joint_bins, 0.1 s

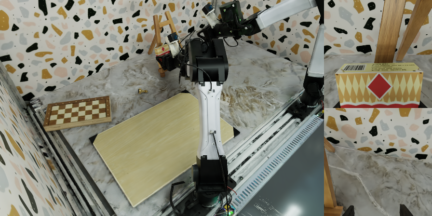R joints 19 102 62 13 20 -4, 500 -196 168, 91 -5 -40, 4 -98 21, 50. L joints -39 136 86 36 -40 -9, 542 6 99, 98 3 -19, 3 -100 1, 66. Camera -136 583 637, 55 -46 -70, -64 -77 0

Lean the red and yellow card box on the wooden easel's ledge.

128 128 128 128 128 128 134 128 128 128 128 128 128 170
